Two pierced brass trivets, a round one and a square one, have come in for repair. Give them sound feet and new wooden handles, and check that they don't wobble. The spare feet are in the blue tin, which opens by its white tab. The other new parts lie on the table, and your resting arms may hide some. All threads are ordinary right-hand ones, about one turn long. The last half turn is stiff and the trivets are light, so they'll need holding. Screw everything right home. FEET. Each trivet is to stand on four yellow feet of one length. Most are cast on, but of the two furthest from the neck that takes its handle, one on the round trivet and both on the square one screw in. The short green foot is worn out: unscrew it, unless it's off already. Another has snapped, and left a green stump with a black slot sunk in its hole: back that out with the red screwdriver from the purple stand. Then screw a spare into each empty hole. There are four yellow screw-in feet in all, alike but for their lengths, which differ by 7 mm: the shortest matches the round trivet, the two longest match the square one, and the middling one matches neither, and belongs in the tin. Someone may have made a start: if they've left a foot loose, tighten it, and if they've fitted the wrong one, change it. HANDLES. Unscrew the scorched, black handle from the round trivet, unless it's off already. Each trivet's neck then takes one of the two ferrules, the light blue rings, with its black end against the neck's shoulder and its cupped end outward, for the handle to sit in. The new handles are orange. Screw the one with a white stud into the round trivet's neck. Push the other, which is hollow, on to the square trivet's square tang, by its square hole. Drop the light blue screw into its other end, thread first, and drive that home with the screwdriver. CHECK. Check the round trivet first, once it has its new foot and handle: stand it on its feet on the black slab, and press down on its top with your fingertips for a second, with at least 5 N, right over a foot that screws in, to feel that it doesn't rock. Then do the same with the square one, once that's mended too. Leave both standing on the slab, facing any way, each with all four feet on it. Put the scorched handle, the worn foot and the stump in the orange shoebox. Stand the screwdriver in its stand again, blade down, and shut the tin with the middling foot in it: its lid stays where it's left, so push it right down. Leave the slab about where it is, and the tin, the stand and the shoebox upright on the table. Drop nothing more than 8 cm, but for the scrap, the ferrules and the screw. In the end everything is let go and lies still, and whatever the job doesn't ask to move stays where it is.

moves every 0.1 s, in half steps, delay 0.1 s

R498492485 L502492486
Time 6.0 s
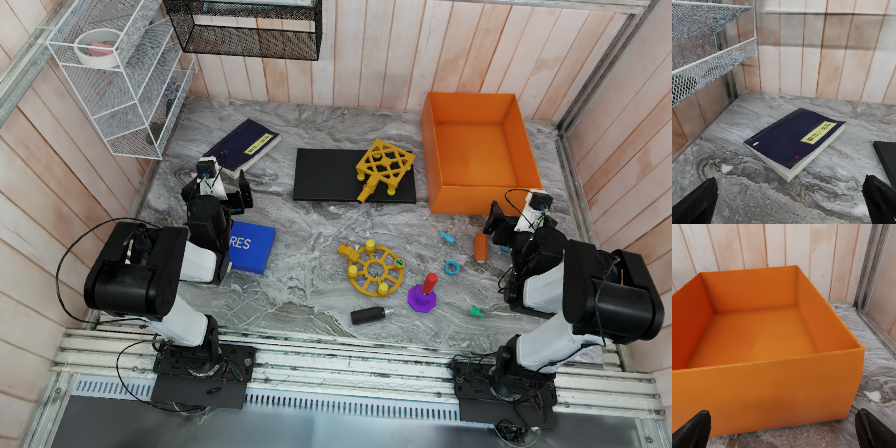C559 R605696383512518598599504487091 L438689398489511599599498511091

R496484470 L504484474
R488474457498496499494 L503486461494502500494
R478468456495492496494 L502490459487504500494
R466476459485486495491 L500510452472506502491
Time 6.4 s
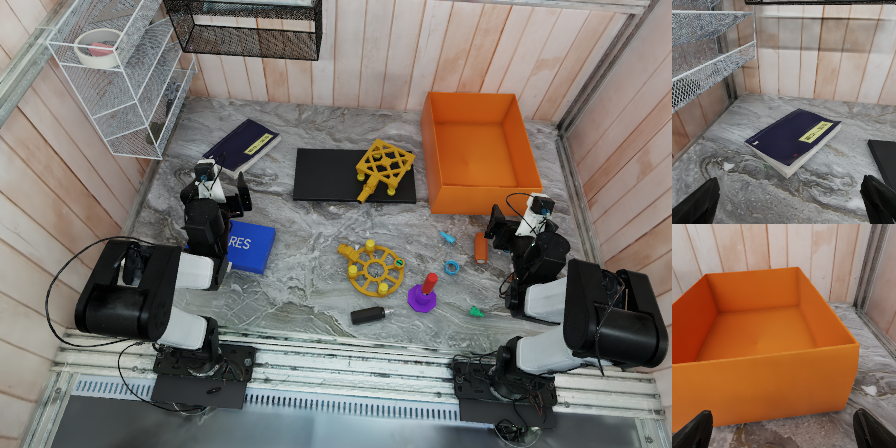C559 R603691378511516598599504488086 L438684394490510599599498510086

R457494460473480494494 L499534446457510504494
R443510458459474490491 L503554434441514503492
R431512459451466488494 L501568427430516504494
R412506451445458482492 L502572415419520507492
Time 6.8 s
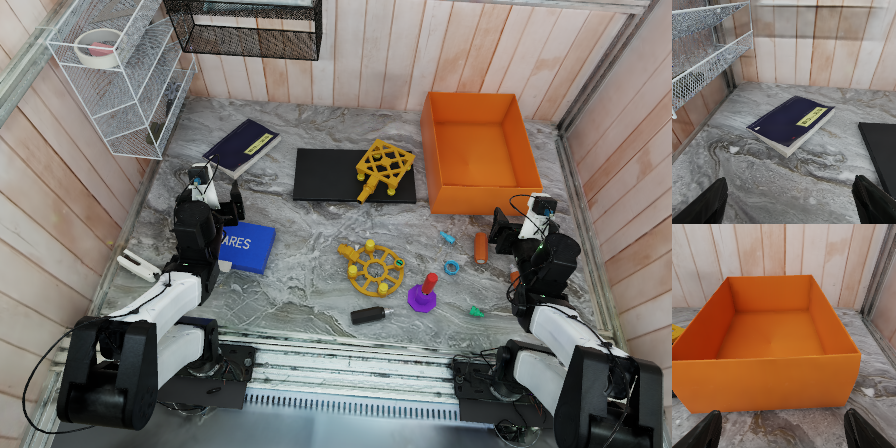C559 R597685372502523597600499498075 L438684385495526597600500505076

R402506442440452478494 L502576401412522508494
R383516424431442471492 L503586378398528507495
R372524410427436464494 L505592356390532507500
R364532395428430456492 L508592346388534507500
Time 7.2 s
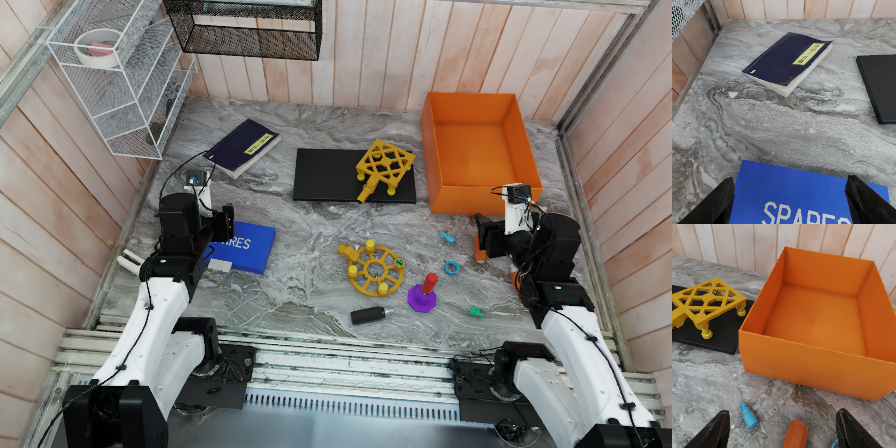C559 R578680365479547586595490529065 L436690372501561580600504496069

R370536389432428449494 L513586343390534505500
R382538390436428440492 L513574377418528503500
R392536393441428437495 L511550414448518499500
R405534403454432438500 L506530450475512499500
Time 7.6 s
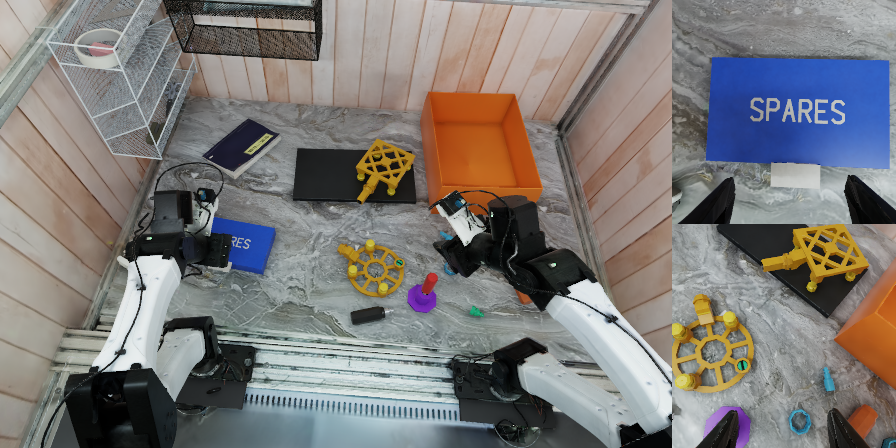C559 R552683349462577552568485572055 L437702355507589544598501482069

R417532413463434441500 L505516474490506499500
R429544421470436445500 L503512484494504498500
R431552430473434448500 L504508487
R433568437476430447500 L503504490
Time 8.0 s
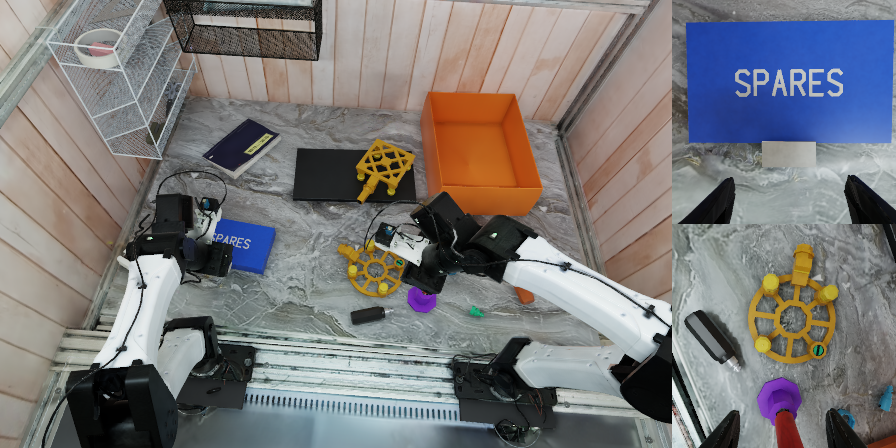C559 R536691336473594522532488594055 L437704353508591541598500481069

R433574443476426447500 L503502490
R439568451480430455500 L503502490
R450558458483436459500 L503502490
R468536468488450471500 L502502492
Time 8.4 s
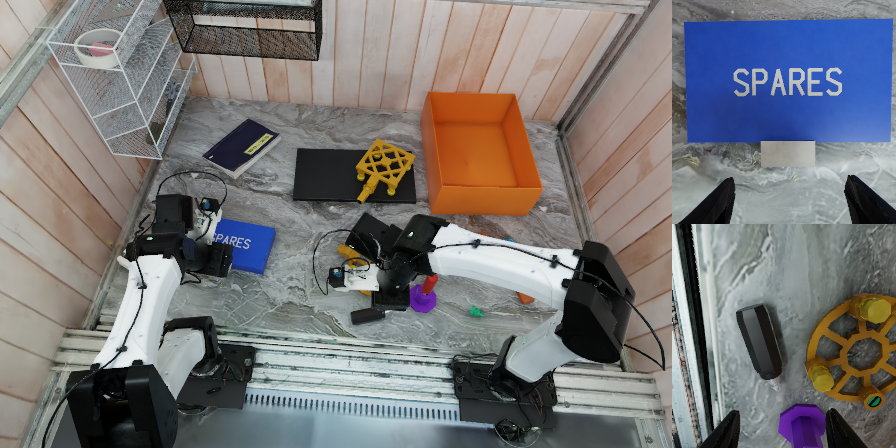C559 R524704328492600503495497600055 L438704353508591541598500480069

R481520478492462479500 L500502494
R498504485496476486500 L499502496
R507496492497486491500
R509492492498492493500
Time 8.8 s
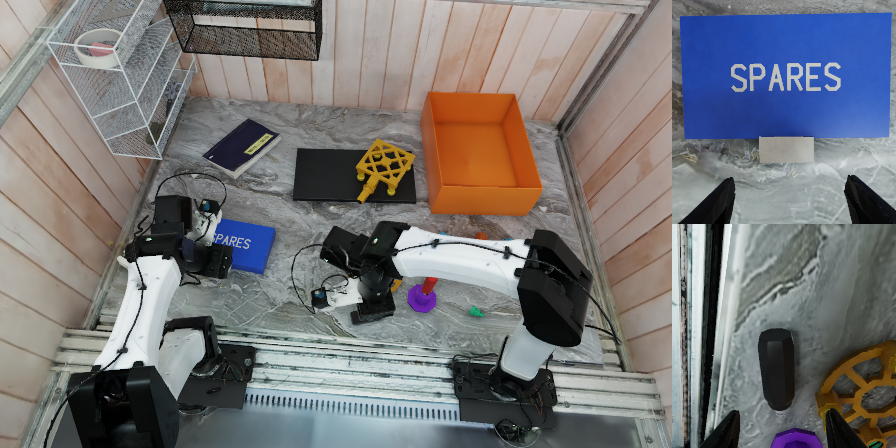C559 R520708326498600500481500598055 L437704352509591540598499480069

R508492494498494493500
R508492494498496493500
R507492496498496493500
R507496496500496494500
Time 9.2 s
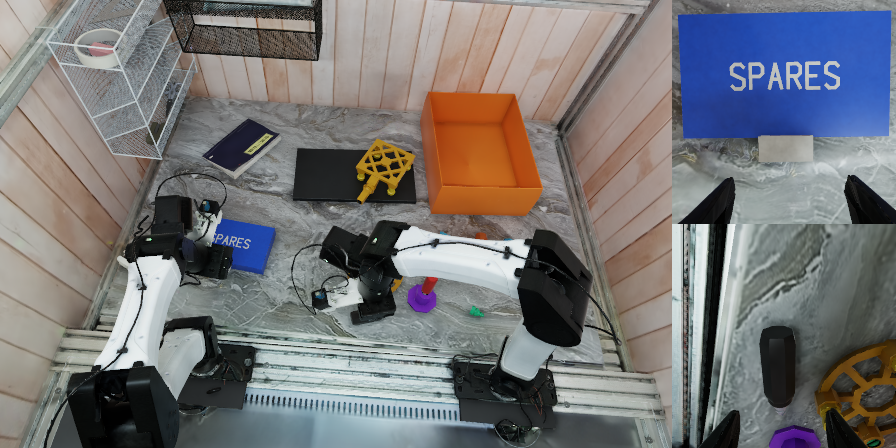C559 R521707326499600500480500598055 L438704352509591540598499480069

R507500496499496496500
R506502495
R502502499
hold
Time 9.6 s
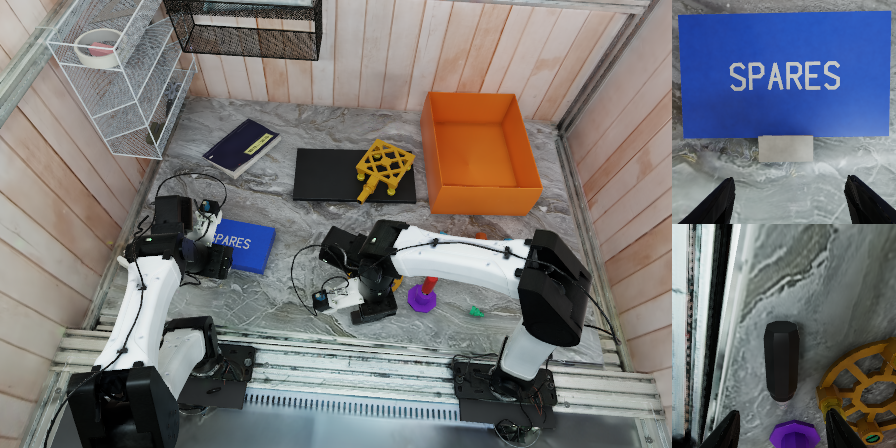C559 R521707326501600499478501598055 L438704352509591540598499480069

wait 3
R498510499 L499510502
R498522499 L499522504
R496542499 L500540508
R497560497 L497550516
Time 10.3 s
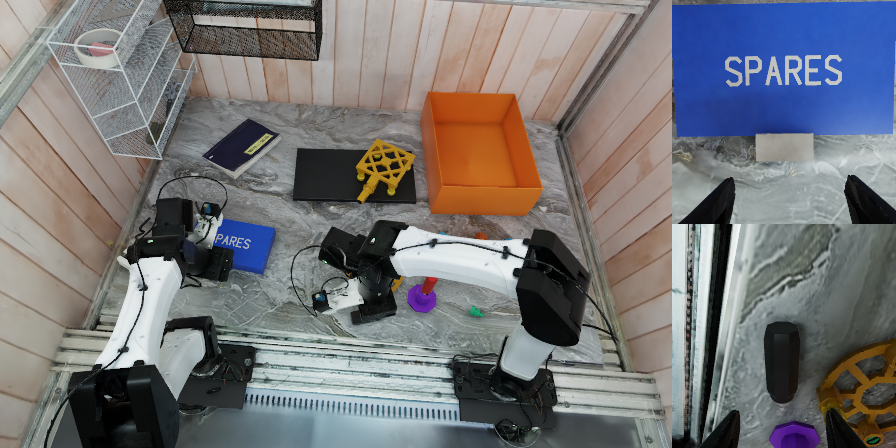C559 R521709326502600499478501598055 L438708350509592539598499480069

R495566496 L498552520
R492562500 L497548524508502502500
R488550505503502505500 L496534526510502503500
R488542505503504505500 L496526526510502501500
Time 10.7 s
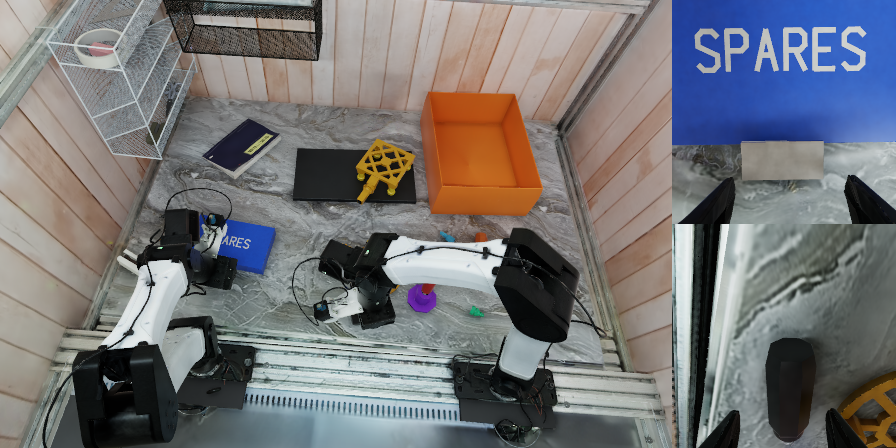C559 R522718325504600498477503597055 L438718350509593536598498479069

R490530505503504505500 L496512526512500501500
R493524502 L496510520510500501500
R496514501 L499502516508500502500
R498510499 L498498514
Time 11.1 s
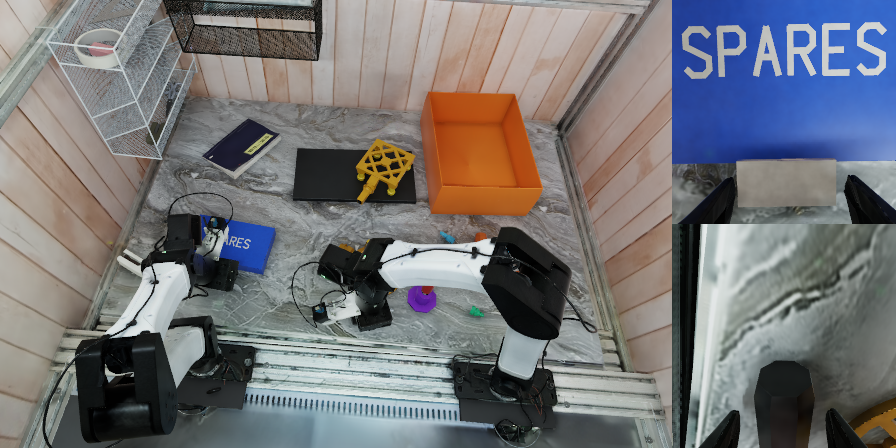C559 R521721325502600499477501597055 L437720351509592539598499479069

R500508500 L499498512
R502508499 L499498510
R502508499500504500495 L500498508502500501495
R502508499500502500495 L500500508502500501495
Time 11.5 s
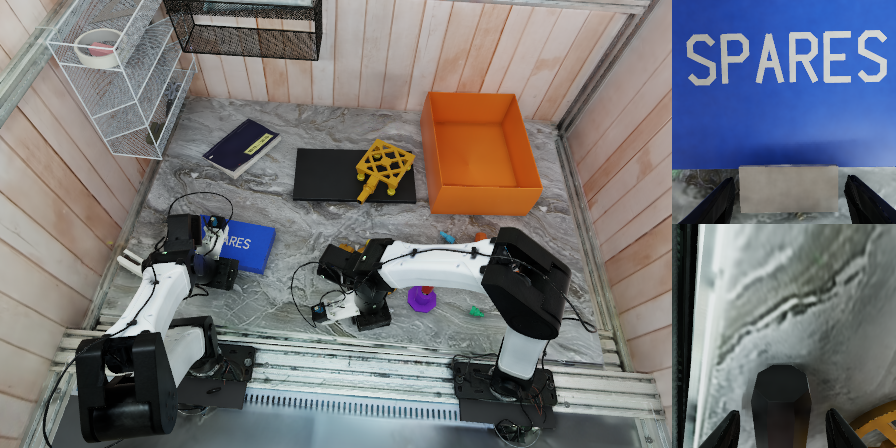C559 R521721325502600499477501597053 L437720352509591540598499479067

R502508499500502500495 L498498506502500501495
R502506499500502500495 L498498506502500501495
R500502500500502500495 L499498504502500501495
R500500500500502500495 L499498502500500500495
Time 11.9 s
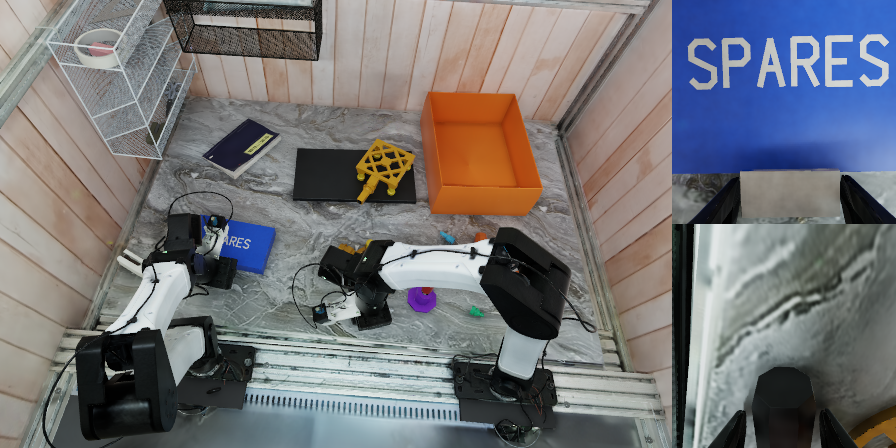C559 R521722325502600499478501598046 L437720353509591540598500479060

R500500500500500500495 L499498502500500500495
R499498502500500500495 L500498500500500500495
R500500500500500500495 L500498500500500500495
R500500500500500500495 L500498500500500500495
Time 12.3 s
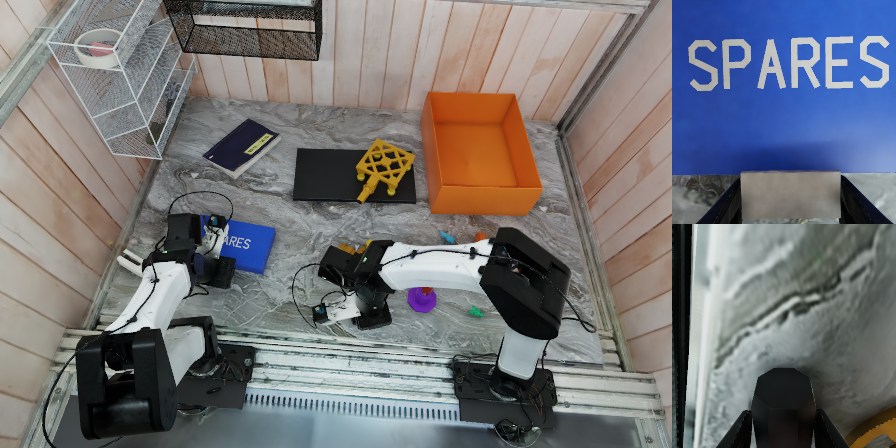C559 R521722325502600499479501598038 L437720353509591540598500479053

R500498500500500500495 L499498502500500500495
R500500500500500500495 L499498502500500500495
R500500500500500500495 L500498500500500500495
R500498500500500500495 L500498500500500500495
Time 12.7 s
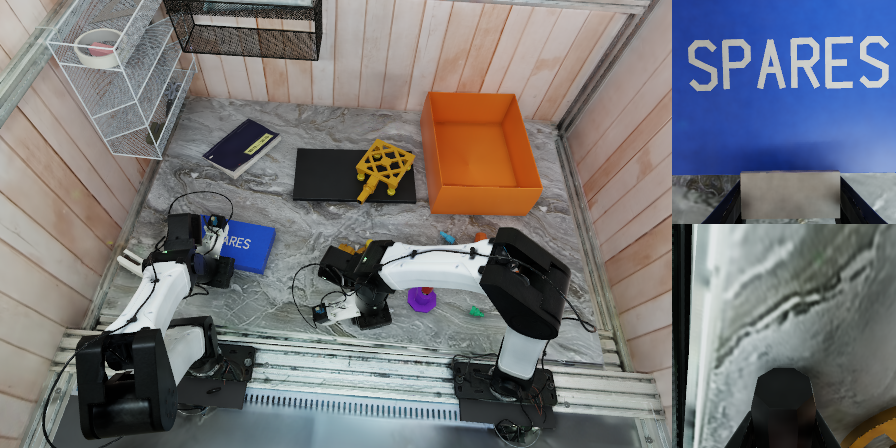C559 R521722325502600499479501598031 L437720353509591540598500479050

R500500500500500500495 L500498500500500500508
R500500500500500500495
R500500500500500500495
R500498500500500500495
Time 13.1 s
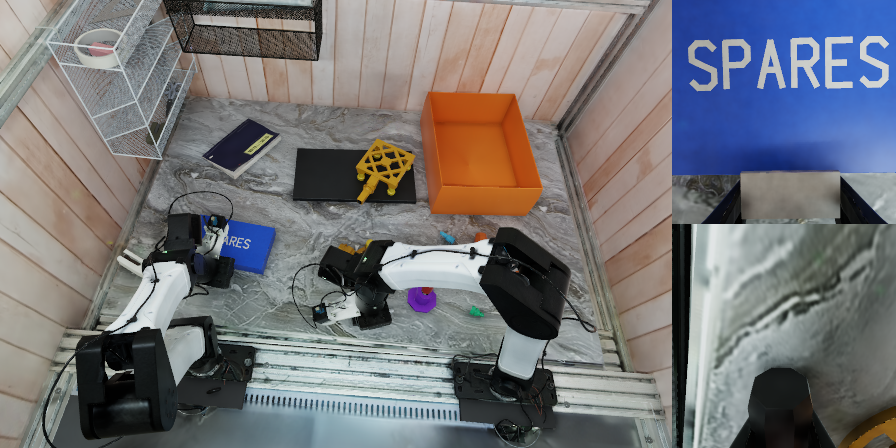C559 R521722325502600499479501598029 L437720353509591540598500479050

R500500500500500500508
hold
hold
hold
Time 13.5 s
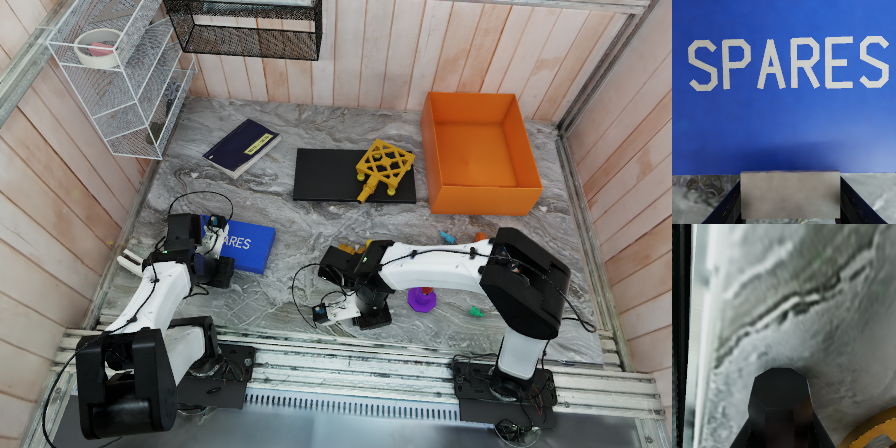C559 R521722325502600499479501598029 L437720353509591540598500479050

R500480500 L499490502
R500460500 L499482502498500501500
R499408502501510504500 L501472504496500501500
R498360506505520510500 L501468504495500503500
R500316508509536517500 L500464508495500503500
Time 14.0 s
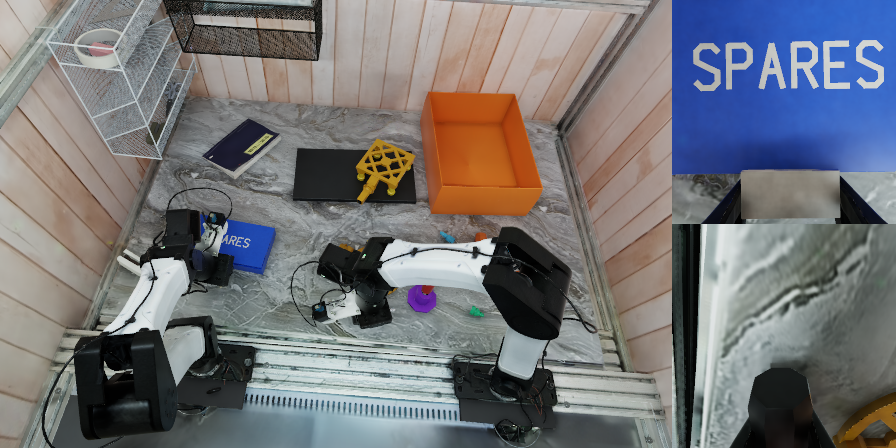C559 R520715325502600499482501598029 L437717353509592538598499480050

R510298507511550520500 L499464510495500503500
R525306507509558517500 L500460513493500502500
R535320508506562514500 L501458517493500502500
R550356523505558510500 L502456521493500502500
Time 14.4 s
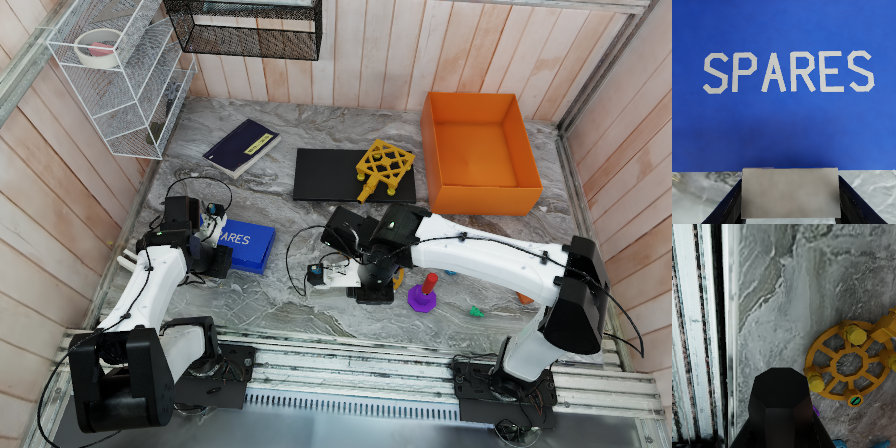C559 R517684328488599507506493600029 L438710354508594534598499480050

R560382536504552507500 L501454523495500503500
R578420561506550508500 L504454528495500503500
R584440577507546510500 L505454533495500503500
R593458600512548516500 L506456537493498504500
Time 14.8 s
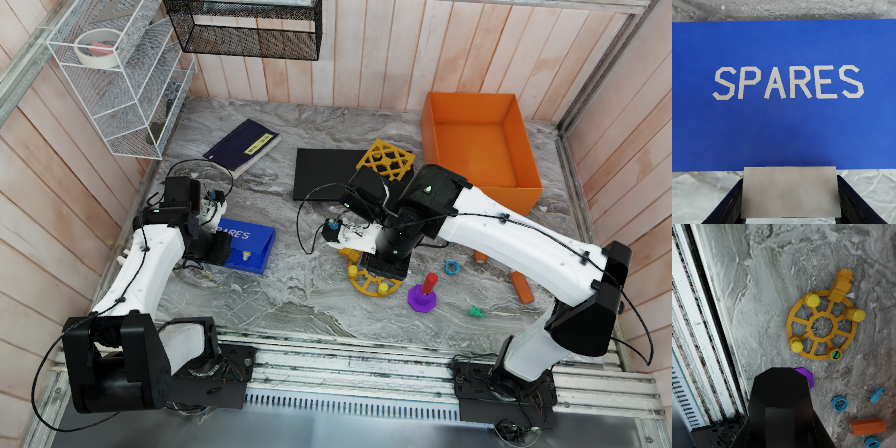C559 R526672336488599511532493595029 L438703358507595529598499479050

R597466618517550520500 L507458540493498504500
R600474634520552523500 L507458546495500503500
R598480641524550524500 L508460550495500503500
R592482648526550526500 L509464553495498503500
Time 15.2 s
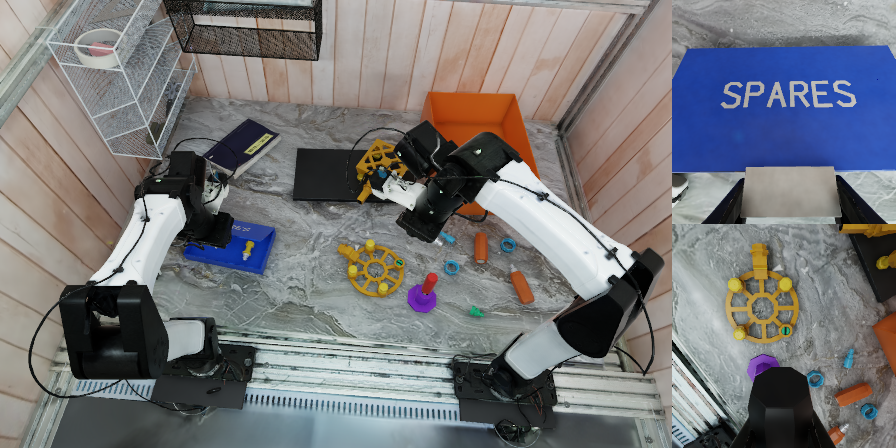C559 R545670357488597521562491578029 L439697363506597523598499479050

R588480653529548527500 L509468555495498503500
R585482658530548526500 L510472557496498501500
R583486664530548526500 L510476557496498501500
R583478670534548525500 L512482560496498501500
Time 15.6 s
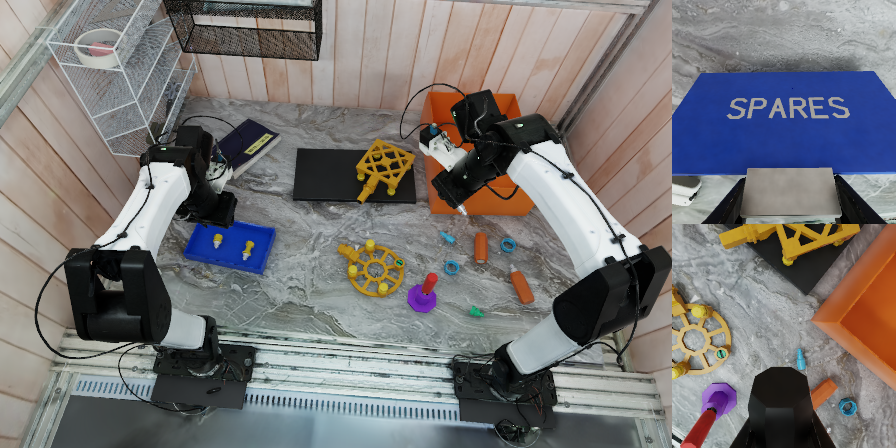C559 R562672379488594532583491555029 L441692371504599517598499479050

R586468675538550526500 L511484562498498501500
R581470664539548524500 L511490562498498501500
R576480654537546521500 L509494561498500501500
R555504618534540518500 L509498561498500501500
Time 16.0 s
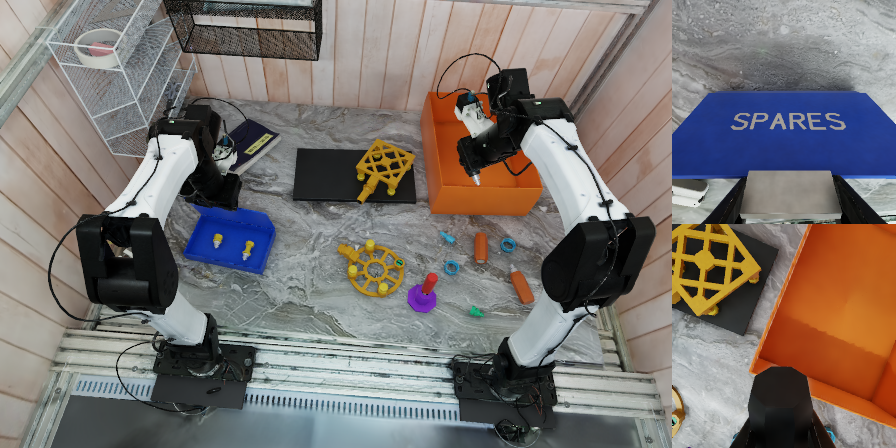C559 R577674401491589545595494530029 L442689378503599512598499479050

R539520595533534516500 L510500559498500501500
R523552569533534514500 L510504557498500501500
R519582556533536514500 L509508555499500502500
R516586546530528511500 L508510550499500502500
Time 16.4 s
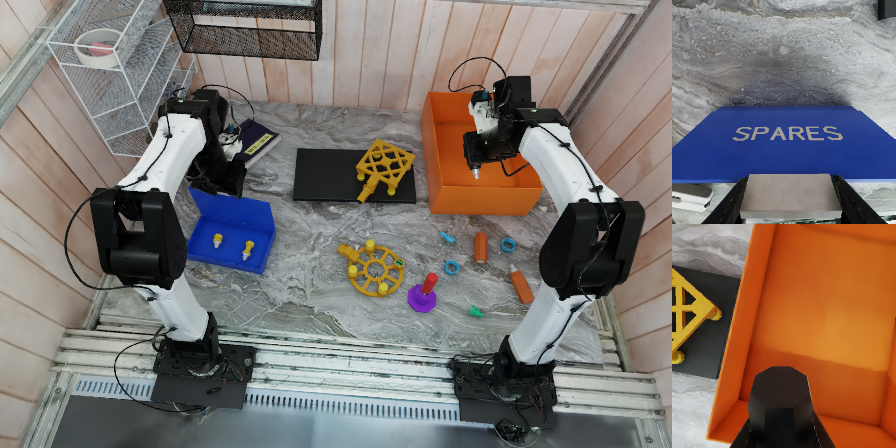C559 R581689408494586550599499513029 L444689385503600507598499479050

R514560550532520505500 L507512548499500502500
R511522553532512503500 L507514546
R510508551529508502500 L506514543500498500500
R510492543525506501500 L504514535
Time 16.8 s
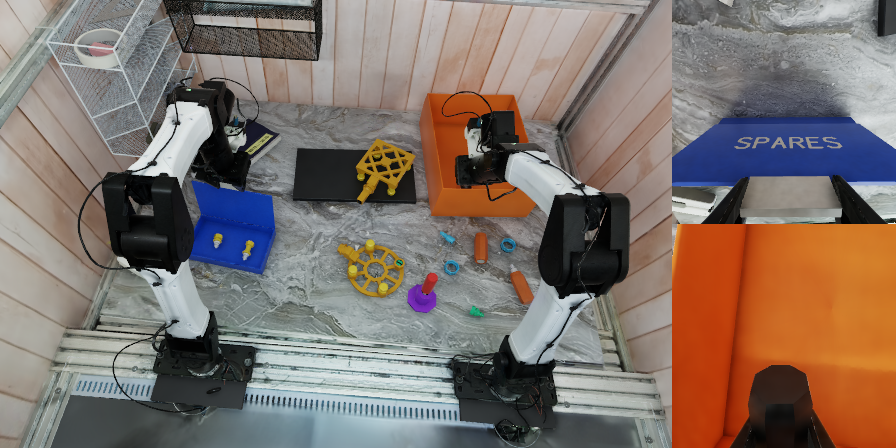C559 R582701409496584554600501507029 L445689390502600505598499479050

R508482536521504500500 L503512526
R508478529517504499520 L502512521
R509480526515504500520 L503510520
R510482522513504500511 L503510520
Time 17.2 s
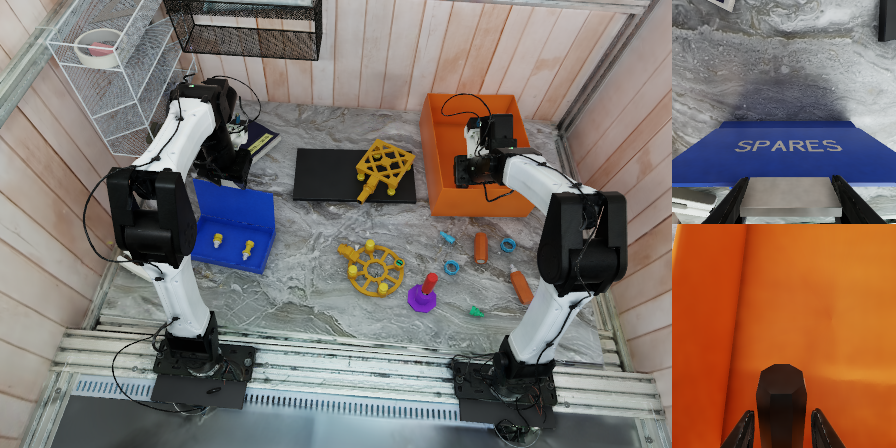C559 R582701411496582558600501506048 L445690391501600504598499479050

R511484520513502500500 L503510520
R508488517509502498500 L503510518
R503492509506502500500 L504510516
R503496503 L502508513
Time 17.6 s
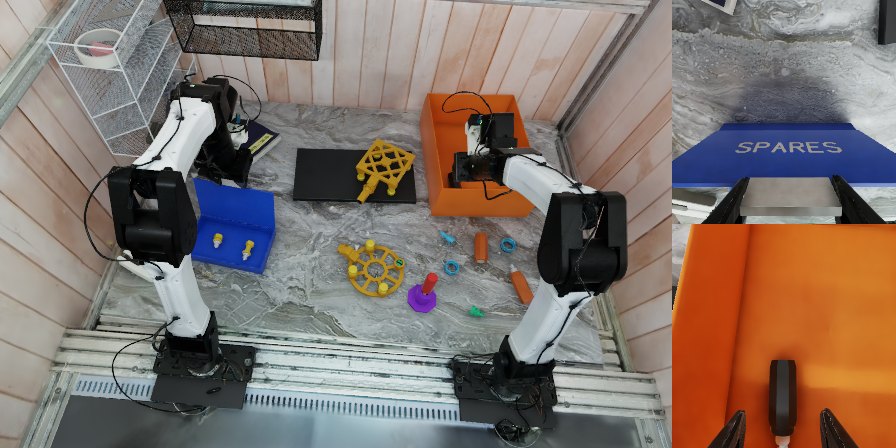C559 R582699414496579561600500506048 L445690392502600505598500479050

L500508508
L500506500
L499504496
L499504496
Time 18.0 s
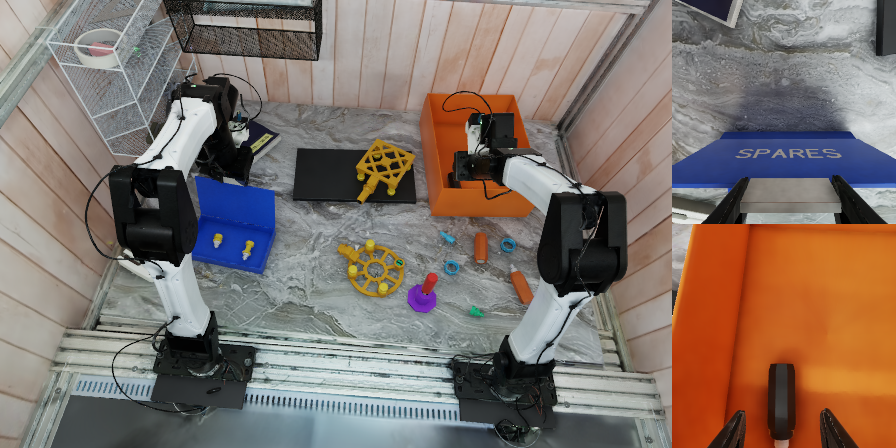C559 R582699414496578562600500505048 L446690394502600507598500479050

L499504496
L500504494
L500504494
L500504494
L500504494
L500504494
L498502493
L498502493
R500478500 L499502498
R500460500 L500500500
R500430494 L500500500498500501518
R498398491502498499500 L500500500498500501518
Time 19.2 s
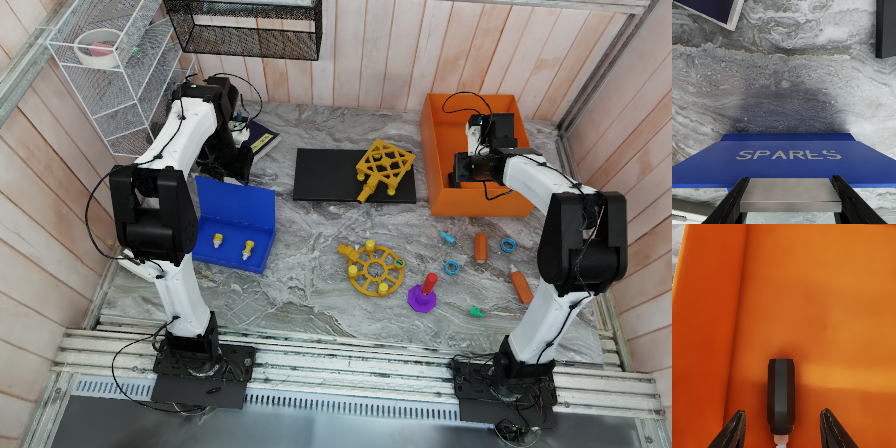C559 R582699413497580560600501505048 L446691395502600508598500479057

R498400466499492498500 L499498498498500501511
R495418440491484495500 L498492493
R490458393478474489500 L498472491
R487486361469466487500 L500454492
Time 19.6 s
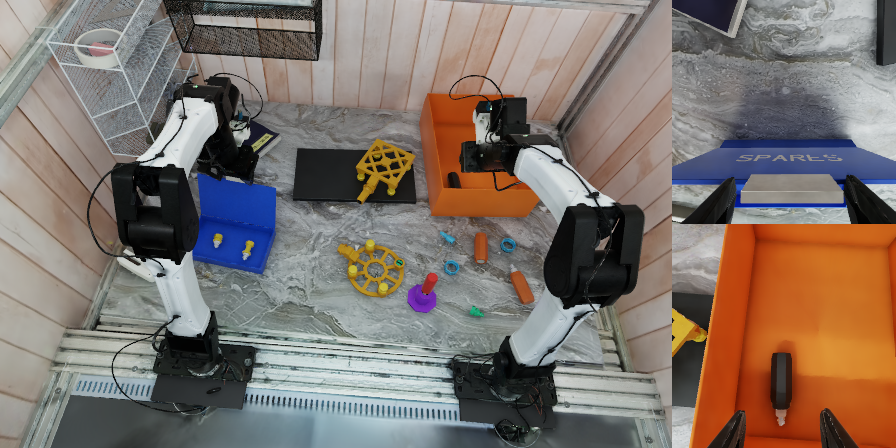C559 R583686407496581559600499508048 L446691396502600508598500479067

R486510335461460484500 L505436491498494501500
R484528322456454485500 L510428486495486503500
R485546318455452485500 L522450473493476504495
R487556317453450484500 L536476463490468507495
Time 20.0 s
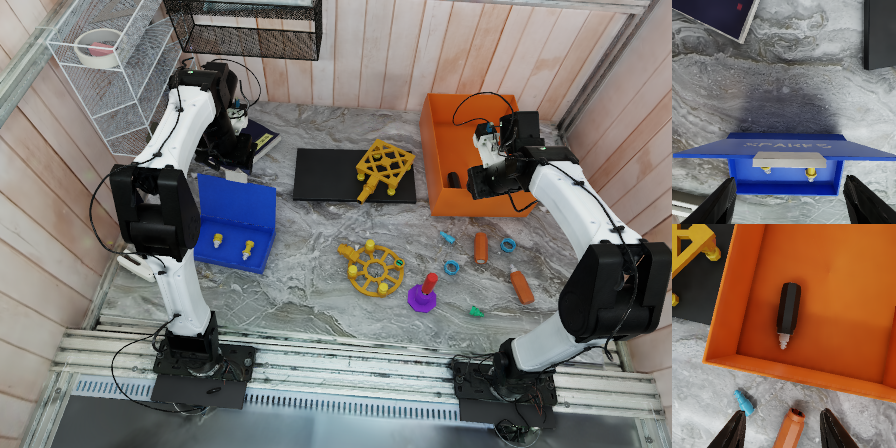C559 R583687383495590544597493525048 L447682397502600510599500484066

R488562315453448484500 L564494444488446511495
R488562313453446484500 L583496439491428516495
R488560315454446486500 L594494434498414520495
R490558316455448485500 L593494432504404522495
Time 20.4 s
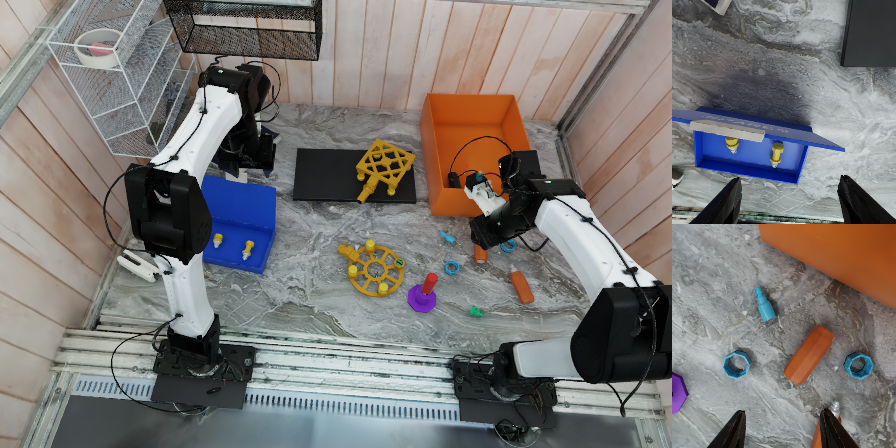C559 R582697355495597522588494547048 L463682390495600505600504507058

R494550338458454486500 L586494436514398523495
R496542357462458487500 L580494440520396525495
R501528396470468489500 L581492445529396521495
R502518421475476493500 L580490448538396520495
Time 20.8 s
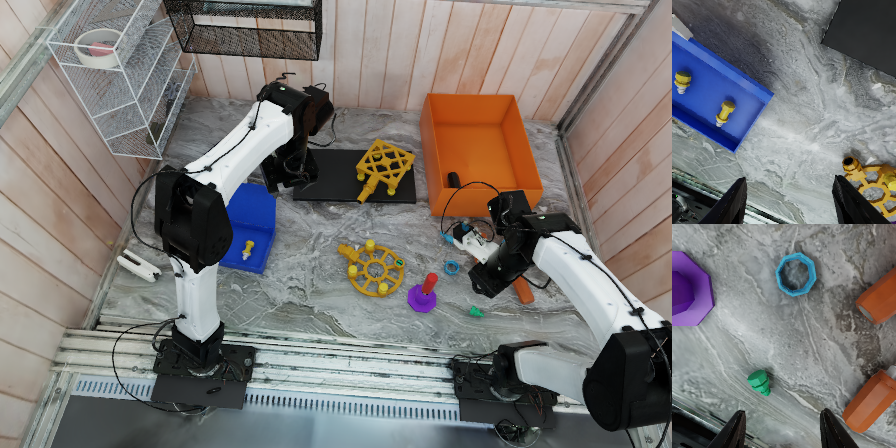C559 R581705334498600506577498563048 L482683380484598506587511547052

R500508450483484495500 L585486446542406512495
R500504465486488498500 L589484447546414507495
R500500473490490499500 L586496450535438502500
R499500477490492499500 L578506454525458501500
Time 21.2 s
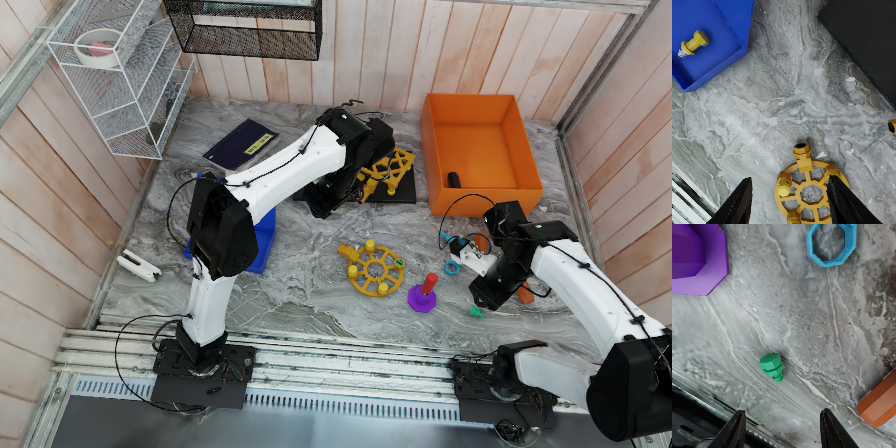C559 R582706331499600502575499566048 L502683370478596518565501576045

R499500477490492499500 L552530465510472507500
R499500477490494499500 L534546477504478514500
R499500481492494500500 L512576487502484513500
R500500485494496500500 L503596490503490511500
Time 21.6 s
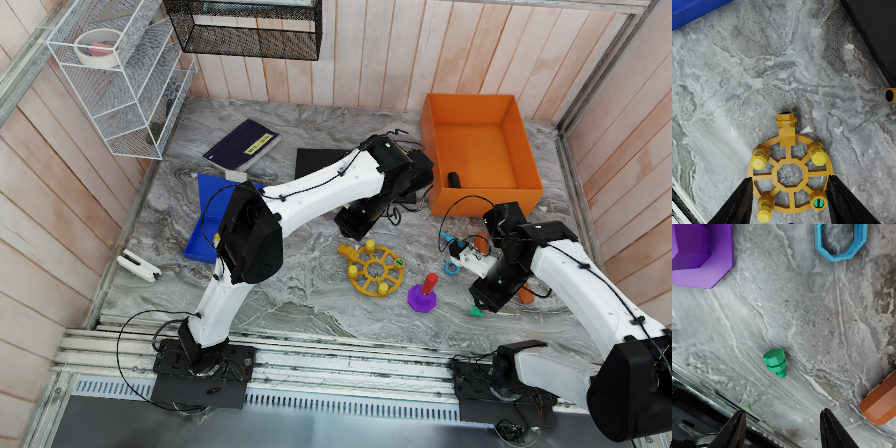C559 R582706329500600500573500568048 L512692365474595517556501583045

R500500492 L495598496504494507500
L501592502506496502500
L506568508507498498500
L504548507506500500500
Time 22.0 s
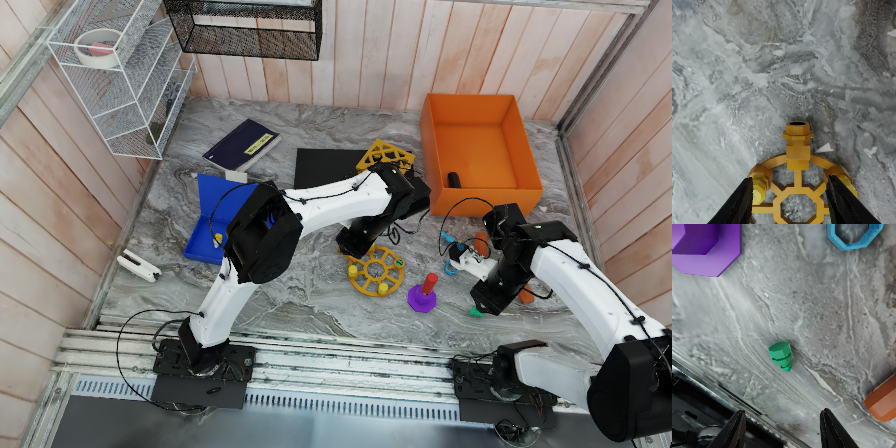C559 R582706328500600498572501569048 L511709363471594515554503584045

L502522507506500500500
L497508503
L492500500
L488498499502500507500
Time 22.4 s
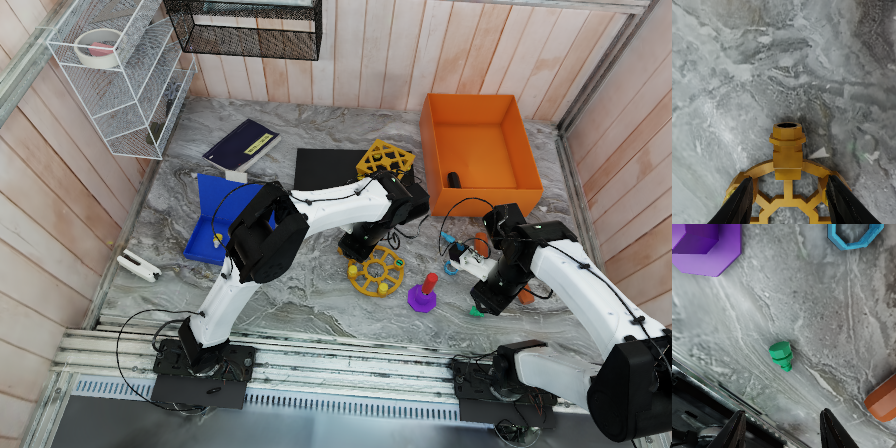C559 R582706328500600498572501569048 L513712364474595517554500584045

L487496496502500507500
L485496495502500509500
L485498495500500508500
L487496496500500506500
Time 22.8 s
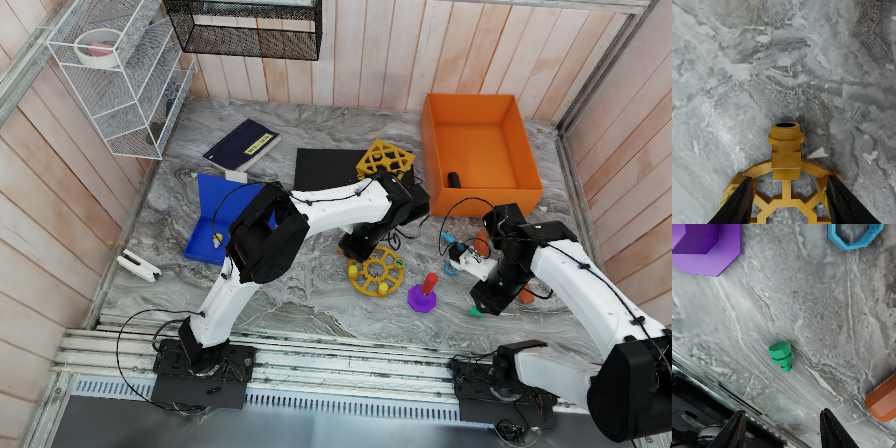C559 R582706328500600498572501569048 L513712364473595518554499584045

L488496497
L490498497
L494496498
hold
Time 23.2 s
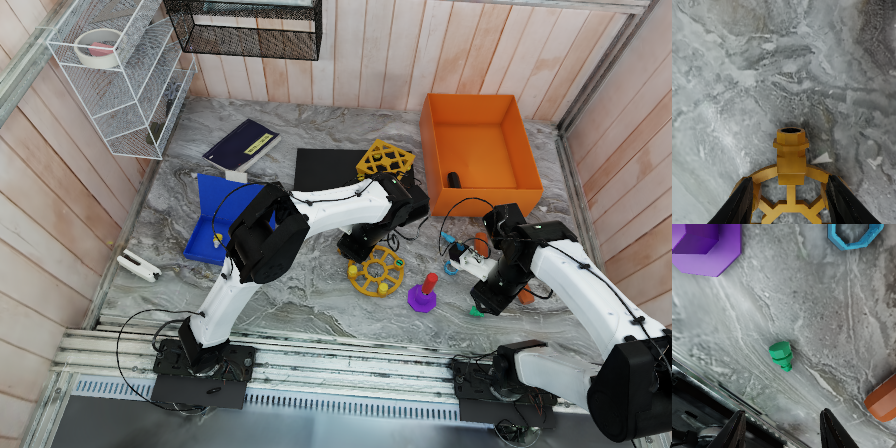C559 R582706328500600498572501569048 L511712364471594518554501584045

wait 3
L504506501
L505512504
L507518504
L508524507
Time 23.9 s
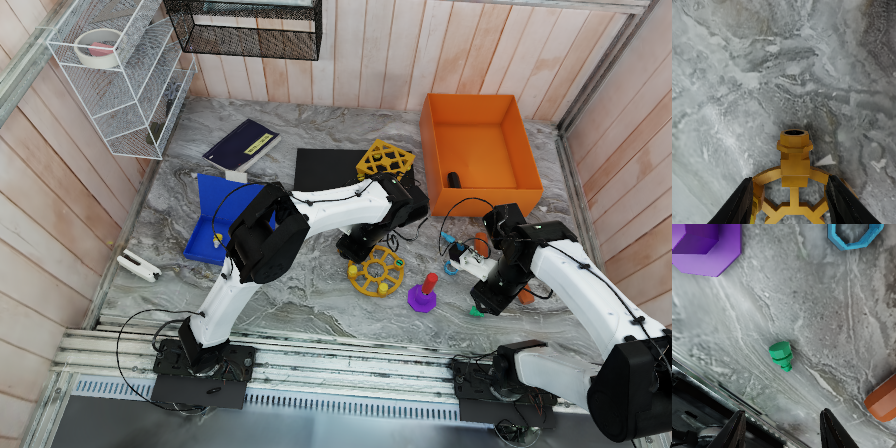C559 R582706328500600498572501569048 L511712364470594517554502584045

L508524507
L508522507
R498510501502500501500 L508522507501502498494
R495522503504498501500 L508526507501502496494
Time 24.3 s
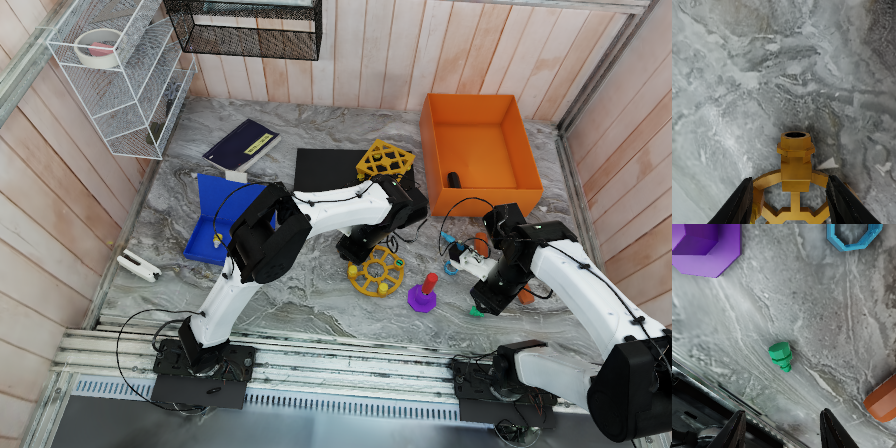C559 R582706328500600498572501569048 L511713364470594517554502584043

R490542505505496504500 L508530507501502498493
R486554511508494507500 L510532507
R485556516510494507500 L512530508501502496493
R484554520510494507500 L510532507501502496495
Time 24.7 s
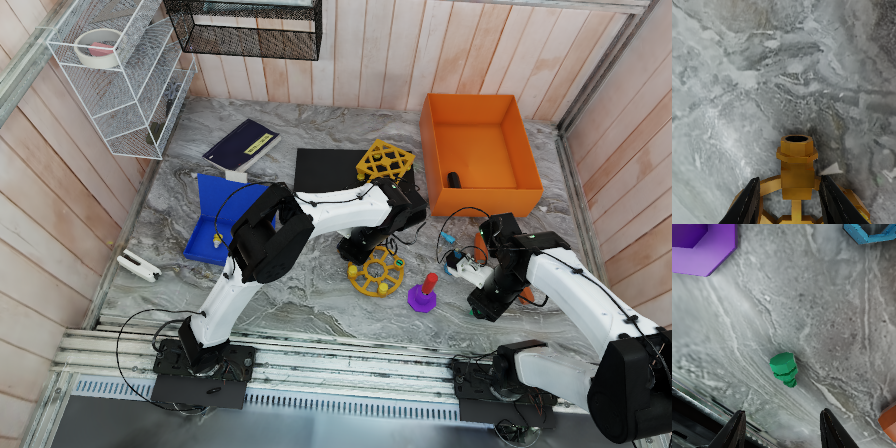C559 R582714327499600499572501569048 L511716364470594517554502584034

R485544523508494507500 L508532507501500496492
R486538519505494506500 L510532507501500496494
R489526517505494504500 L511526505
R490518512505496504500 L509520505
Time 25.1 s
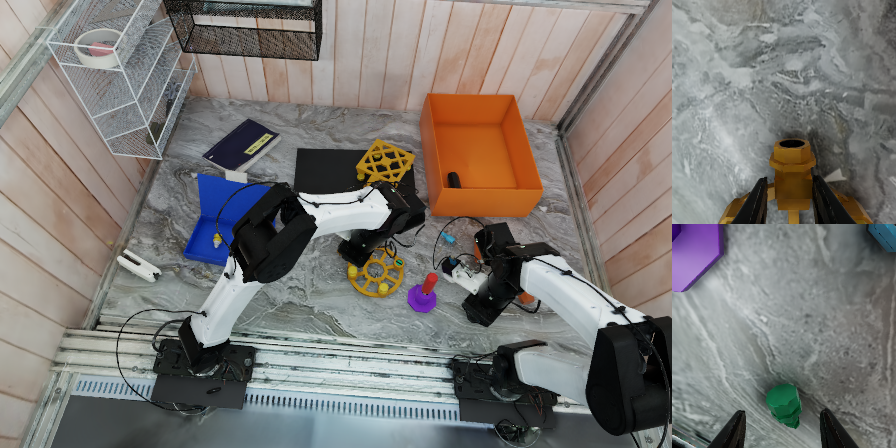C559 R581721328498600501571501570048 L511719364470594518554501584027

R491510510503496503500 L509514505
R492506506 L509514505
R493504504 L507514504501502498473
R494504500 L507512504501502498473
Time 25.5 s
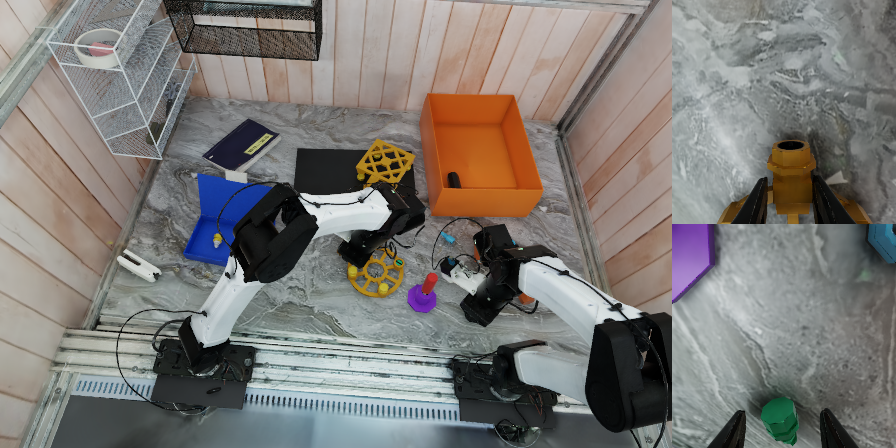C559 R581722329498600503571499570048 L511719364470594518554501584022

R494504498 L505512504499502498478
R494502498 L505512504499500498478
R496502499 L506512502499500498478
R496500499499498502460 L508512500
